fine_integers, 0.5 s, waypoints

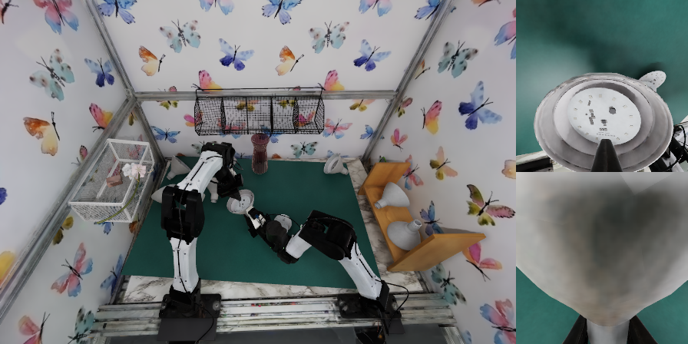R 337 117 73, 78 61 -10, 62 -76 20, 34. L 353 153 163, -12 -38 -92, 19 -92 35, 0. Camera -149 81 885, 66 0 -75, 0 -100 1
33662,11682,7256,-19335,-8922,-18651,3371,35329,15347,16318,27469,2291,-2099,0

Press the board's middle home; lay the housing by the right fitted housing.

33662,11684,7267,-19335,-8903,-18656,0,35126,14824,14487,27449,2300,-2102,0
